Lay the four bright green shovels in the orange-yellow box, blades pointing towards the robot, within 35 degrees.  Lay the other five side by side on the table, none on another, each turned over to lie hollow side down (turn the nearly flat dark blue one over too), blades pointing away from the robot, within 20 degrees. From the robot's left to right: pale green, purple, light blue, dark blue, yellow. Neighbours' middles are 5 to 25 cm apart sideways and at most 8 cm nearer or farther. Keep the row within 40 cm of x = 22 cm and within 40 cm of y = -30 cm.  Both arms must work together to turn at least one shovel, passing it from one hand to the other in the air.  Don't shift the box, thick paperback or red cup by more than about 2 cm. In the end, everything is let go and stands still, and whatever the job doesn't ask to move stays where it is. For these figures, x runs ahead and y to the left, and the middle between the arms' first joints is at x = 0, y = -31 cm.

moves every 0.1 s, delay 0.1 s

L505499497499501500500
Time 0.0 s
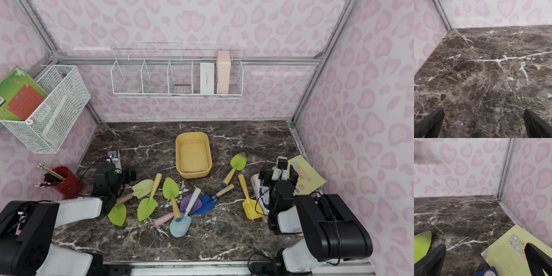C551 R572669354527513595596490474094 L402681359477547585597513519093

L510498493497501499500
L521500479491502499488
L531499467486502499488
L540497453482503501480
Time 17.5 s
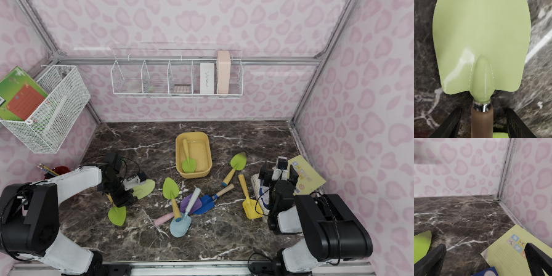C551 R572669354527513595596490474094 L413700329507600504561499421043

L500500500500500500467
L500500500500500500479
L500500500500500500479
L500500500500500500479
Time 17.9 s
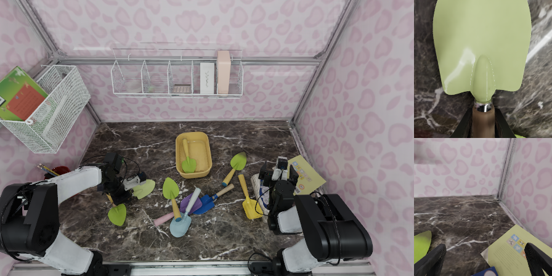C551 R572669354527513595596490474094 L412700329507600505561500421023

R497497499501498503500 L500492500
R493493497502497506500 L500483500
R484483494506492514500 L503461501502497498490
R476475490509488521500 L506439503505495497490
R461471485508481533495 L524427512516480488490
R449473482505474543495 L541428516523466478490
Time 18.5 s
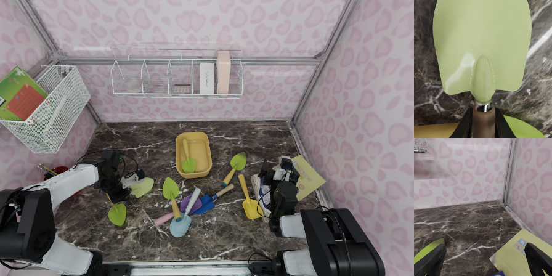C551 R567660352518506598598508482092 L413689330507599509565502424023

R440473479501468550494 L557438513523459465490
R436479478495464554500 L563445515521456455490
R434482477491462552495 L563448517517460449490
R434476477490461549500 L564444521516465445490
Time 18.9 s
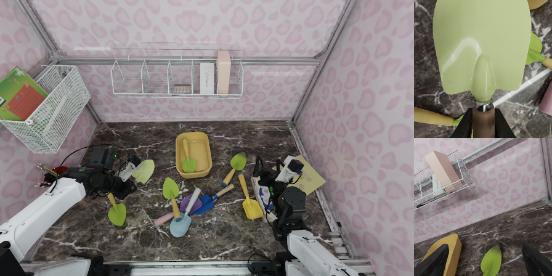C551 R553647346489497599587547511087 L427675331526591534586494450023

R436469476490460546495 L565437522513471441490
R438464474490460543500 L565432522511477438490
R438467472488459539495 L565427521507484436490
R438468470487457536500 L564423519505490435490
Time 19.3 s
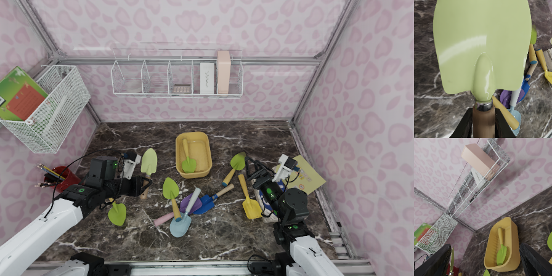C551 R534639339455492589549581532081 L445665333553568551584453475023

R439471468485456533495 L565419515501497435490
R439471467485456531500 L564416512498503435490
R439477466483455526495 L564416509493511437490
R441480465483455523500 L562416506491516438490
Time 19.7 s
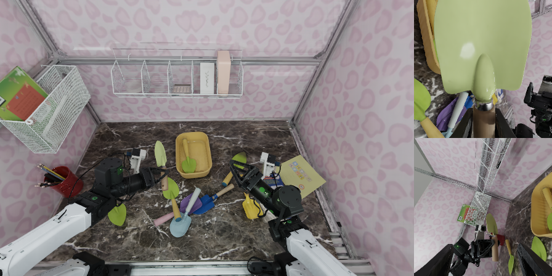C551 R515636331425488565507596526076 L463653336578534552547413487023

R449484470484462518495 L555421503491519447490
R456487475487468514500 L548424500494521455490
R469487482492477509500 L534429500500517466490
R479487488496484506500 L524435501506512475490
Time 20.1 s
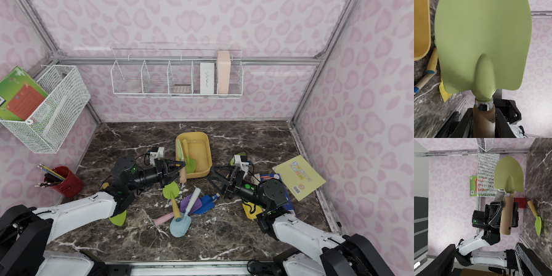C551 R499638324408487537486599501071 L480646339593507537505400507023

R490486492500491505500 L512446498509508483490
R495487494502495504500 L506458497510505488490
R497489497503497503500 L503466497510503491490
R498490498503498502500 L502470498510502493490
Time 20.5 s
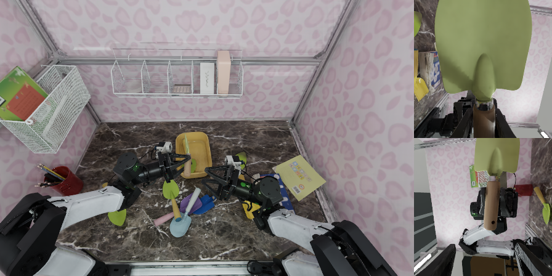C551 R495637322406485529483598495071 L484638339595495531492401509023

R498491498503499501500 L502472498510501494490
R498491498503499501500 L502473498510501495490
R498492499503499501500 L502476499510501495490
R499494499 L501481499508501496490
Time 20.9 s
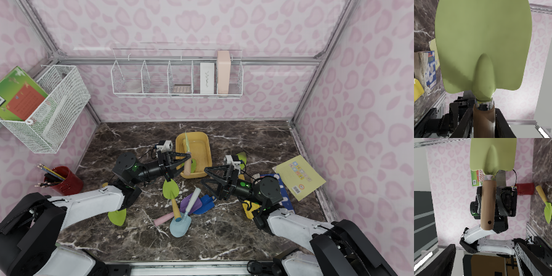C551 R495636322405484528482598496071 L485635339595491530489401506023

R500495499 L500488499505500498490
R500497499 L500496499
R501498499 L500500500
hold
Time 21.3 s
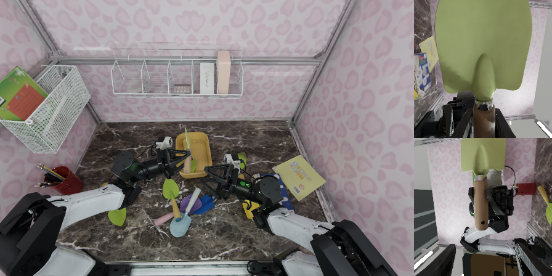C551 R495635322405483527482598497071 L485631339595487528486401501023

hold
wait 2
R493498502
R485495504500502500500
R473493510499503500500
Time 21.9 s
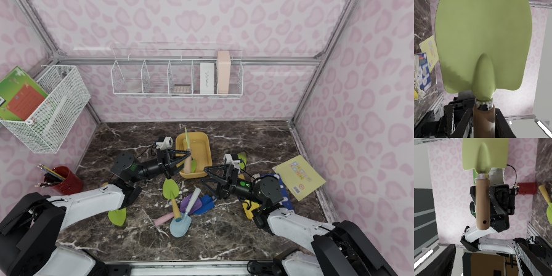C551 R494634321405482526481598498071 L485631339595487528486401501023

R467495517497506499500
R469501521496507497500
R473507521495507497500 L499498499
R485511517495506496500 L499498499
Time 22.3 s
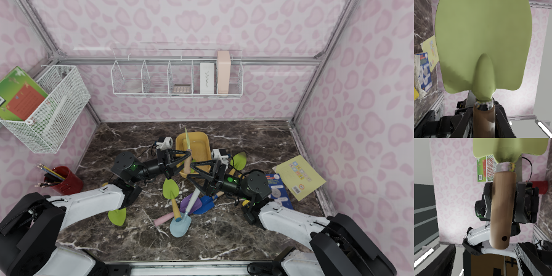C551 R483628322405480525479598500071 L485632339595488528487401501023

R492514514496505496500
R498513510497504497500
R498511508497503498500
R498510507497503498460
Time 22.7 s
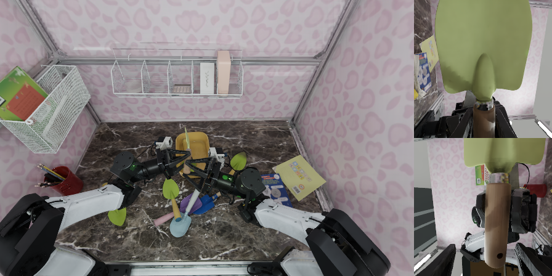C551 R481628324406481527480598499071 L485631339595488528487401501023

R499509507497503498460
R499508505498502498460
R500504504499502499468
R500501502500501500476 L500502500
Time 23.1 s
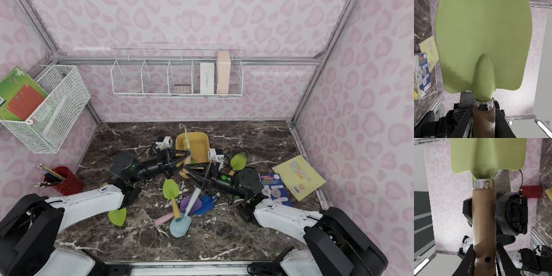C551 R480631325406484529482598497023 L485630339595487528487401501023

R500500502500501500478 L500502500
R500500502500501500478
R500500502500501500478
R500500502
R500500502
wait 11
L500501500500500500540
L500502500500500500540
L500501500500500500532
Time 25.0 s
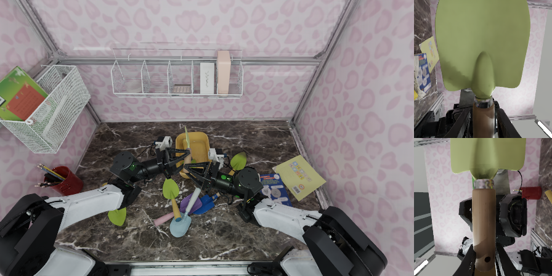C551 R480631326406485531483598497023 L485631339595487529487401500045

R500497494502497501490
R500495492503496501490
R499495492503496501490
R499495492503496501490
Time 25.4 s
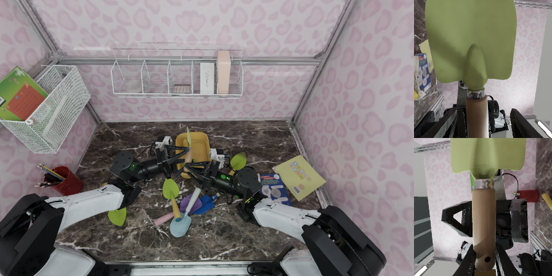C551 R480632327407486533483598495023 L485630339595487529486401500062

R500495493503497501490 L493503498
R501495495502498501490 L485504496
R508498495 L464511491499498502500
R515500494 L445513489499494504500
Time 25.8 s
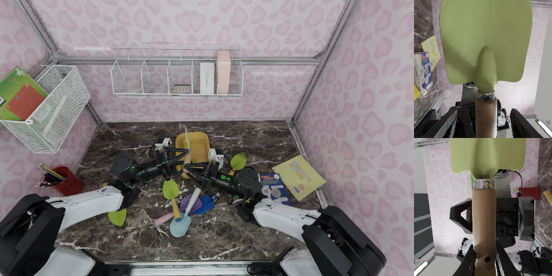C551 R480632326406485530483598496023 L483633338595489529488401502062

R512518489493501494490 L430516484503483514500
R506538485485502487490 L427520480506475524500
R482562480477503472490 L429524477506471535500
R463582478471504459490 L429534481503469542500
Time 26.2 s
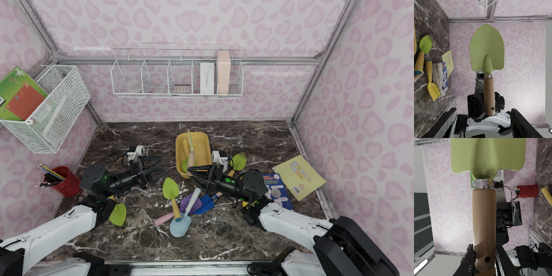C551 R482634321405492530489599492023 L458633330587497549503401489062

R451590476474504448490 L428548484495470550500
R453589479481504441490 L423556483489470556500
R460590482490504435490 L418549478485475561500
R468592481496502431490 L414542470483480565500
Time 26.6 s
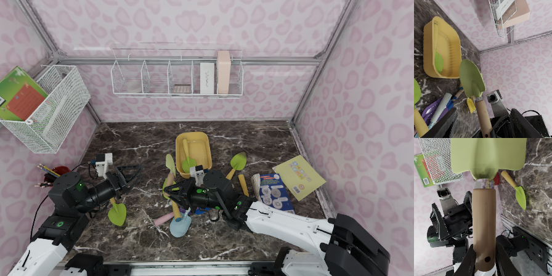C551 R459650311410538522532591475023 L439639328563527573546411494062

R476588480503499430490 L414540465477489565500
R483581480508496430490 L418542460470496564500
R491573482513493432490 L424543458463504558500
R496567484516491434490 L428538455458510553500
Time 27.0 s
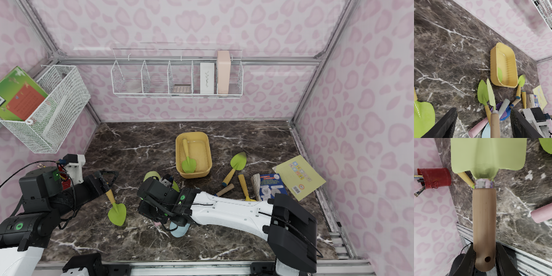C551 R441666304437575519573566482023 L416643324527562574584448513062

R491559489516492449490 L436527461461512541500
R483552493515493463490 L446516468466512530500
R502553498511496472490 L462510475474509519500
R518554502508499477490 L475503480482506512500
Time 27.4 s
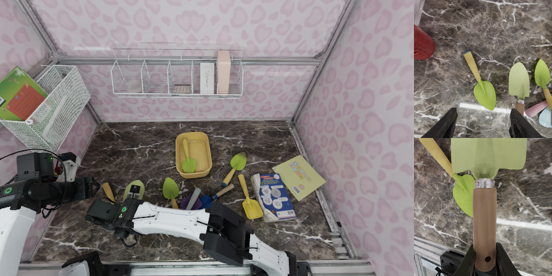C551 R422682298464590526593537501023 L395653317500591542598492517062

R531549505505502480490 L487500483489504507500
R529541506504503483490 L493498486493502504500
R526538506504503486490 L497498488495500502500
R525538505504503487490 L498497490496499501500
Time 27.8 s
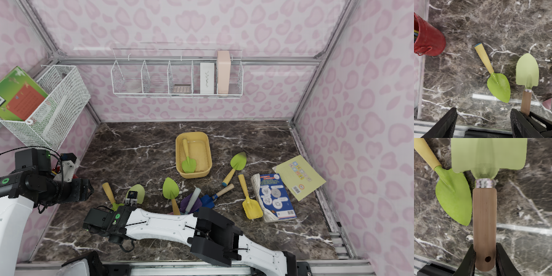C551 R425689297471592527596529502023 L393653316497593536599499513062

R525536505503502487490 L498496491497498500500
R523531505503502488490 L498496492497498500500
R521526505503502488490 L499497493497498500500
R522524505503503488490 L500499495
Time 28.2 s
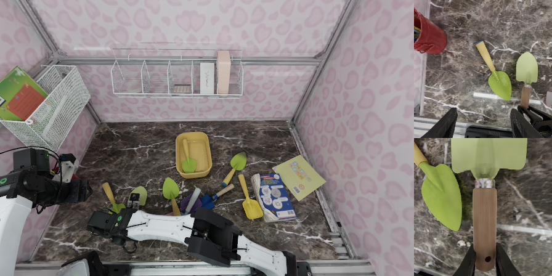C551 R426694297473592527596528503023 L392653314496594535599499513062

R522523505503503488490 L500501497
R522521505503503489490
R521519505503503489490
R521519505503503489490
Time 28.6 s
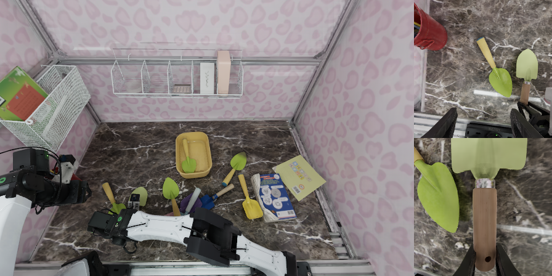C551 R426695297474593527596527503023 L392653313496594533599500513062

R521518504503503490529
R518514502502502492529
R512507501501502495525
R506502499
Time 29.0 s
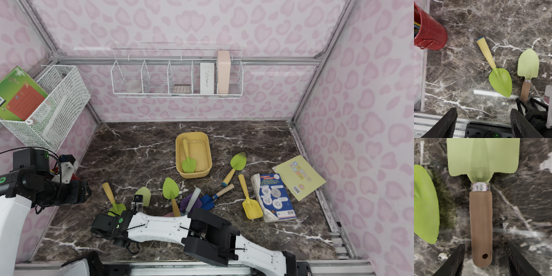C551 R430700299481593531598519502050 L392653313496594533599500514062

R504492498 L501503502501498502500
R504484497 L503507504501496504500
R510460497 L503516511506486509500
R515436498499499501500 L503526515511477512500
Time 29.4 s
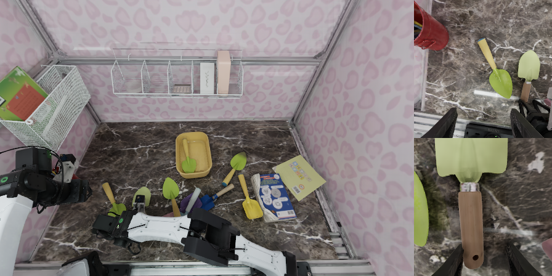C551 R433700299485594531599516501050 L393654315492594533599503516062

R537420502499497501500 L504533521522465513494
R555411508499494502500 L502532528534457513494
R573417512499494501500 L501529526536460509494
R582430516498495499500 L500523522535466506500
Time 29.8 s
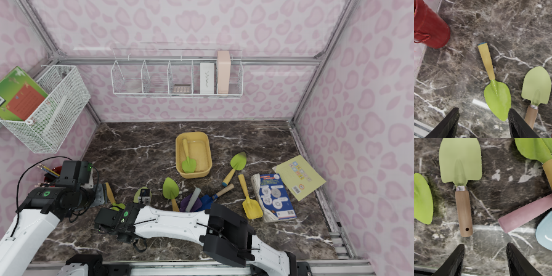C551 R445682299487594531599513503050 L399667317475587541593510536056

R574446515498497500500 L496513516528475503500
R567455511497498501500 L497509510520483502500
R546465506497498502500 L495502507514489501500
R530472503498498504500 L495500504509493502500
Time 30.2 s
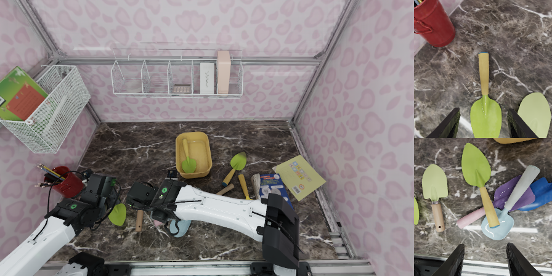C551 R469665307489594532599511501050 L401673321462577552583503556055

R514482498498497504500 L495500502505496502500
R506490495497496503500 L496501500503497502500
R500492494497496503500 L496502498502498502500
R499492494498497504500 L496503497501498502500
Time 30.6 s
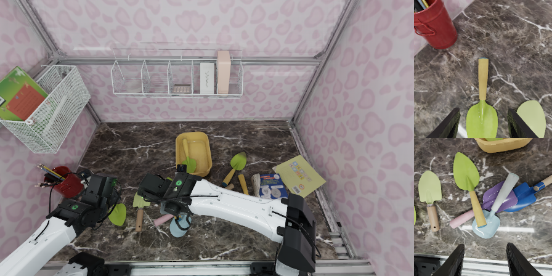C551 R475661308489594532599511501050 L400673322460574555580499560055

R498492495498497504500 L497503497
R498492495498498504500 L498502498
R498491496498498504500
R498492497499499504500
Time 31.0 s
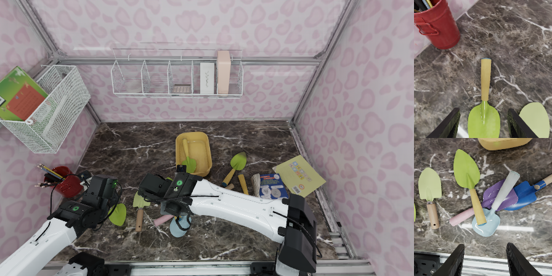C551 R475661307488594530599512502050 L400673322458573554579500561055

R499495499
hold
hold
R500502501
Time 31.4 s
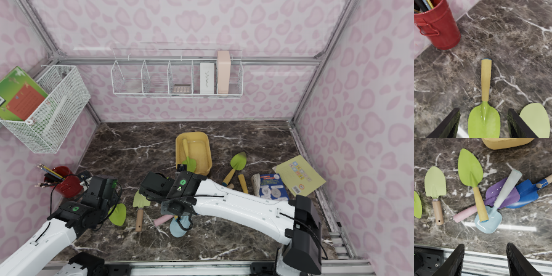C551 R475659307485594529599515503050 L399673322458573555579500561055

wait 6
L498505504
L496510508
L491521523502502500500
L488529538505503499500
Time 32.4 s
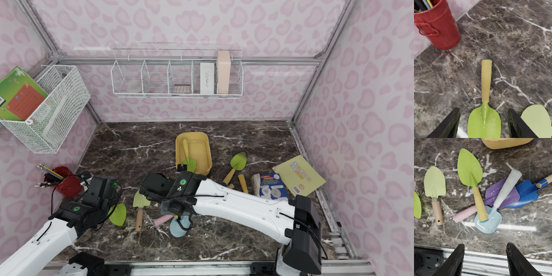C551 R475659307485594529599515503050 L398675323457572554579500562055

L489534539506504499500
L494532538508505498500
L500523530509506498500
L503518523509504498500
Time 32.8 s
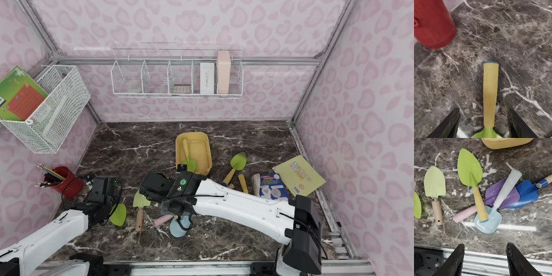C551 R475659307485594529599515503050 L393689328456573552579503562055

L504515517507504498500
L503516512505502498500
L502517506502502498500
L501517502500502499500
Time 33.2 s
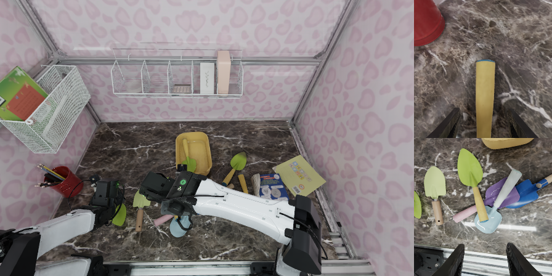C551 R475659307485594529599515503050 L394696331458572555580501560055

L501510503
L501505504
L501500505
L501501504
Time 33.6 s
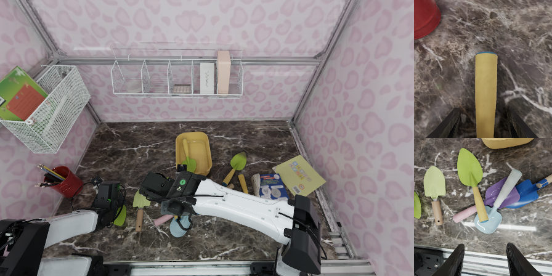C551 R475659307485594529599515503050 L394699331458572555580501560055

L501502502
L501502502
L501502501
L501502501
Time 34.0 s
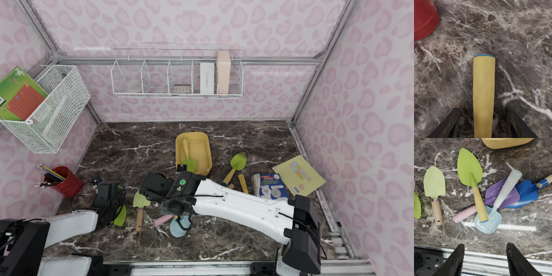C551 R475659307485594529599515503050 L394699331459572556581500559055

hold
hold
hold
hold
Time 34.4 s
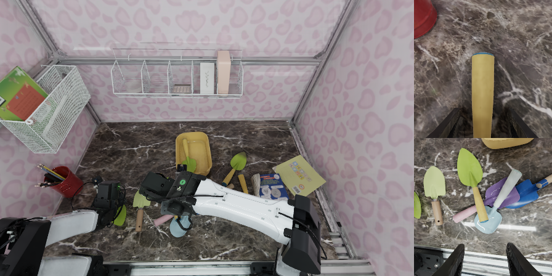C551 R475659307485594529599515503050 L394700331459573556581500559055

L500499500500499500460
L500499500500499500460
L500499500500499500465
L500499501500499500480
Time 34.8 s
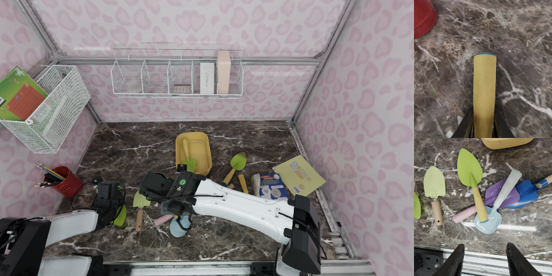C551 R475659307485594529599514503050 L394700331459573556581500559021

L500499500500500500481
L500500500500500500481
L500493500
L500486500
L501465502
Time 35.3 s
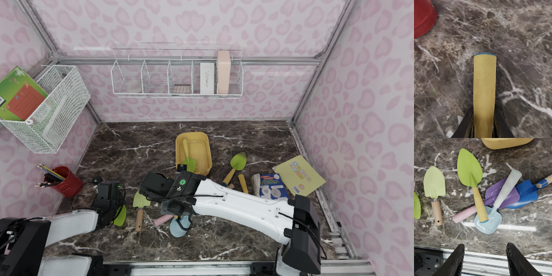C551 R475659307485594529599514503050 L394700331459573555581501559021

L503447505
L520442513499506500490
L536450515494512501490
L553467522491517502490
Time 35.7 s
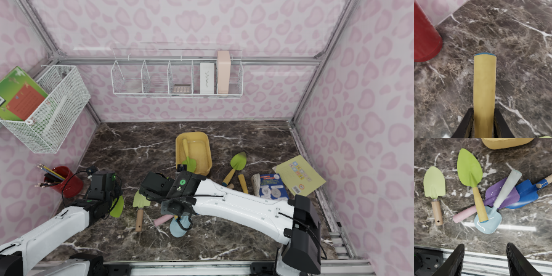C551 R475659307485594529599514503050 L400680338464570561584496554021

L558475528492517503490
L561485534493515503490
L562487538496513503490
L563491540497511503490
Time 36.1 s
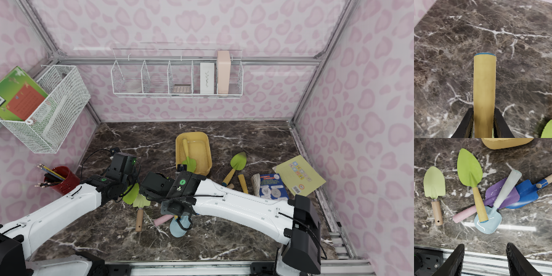C551 R475659307485594529599514503050 L419674348474574562593501537021

L563493541498510503490
R507499501 L563497542498509503490
R514498503 L562499541498508503490
R534495506500499498500 L561502540498506504490
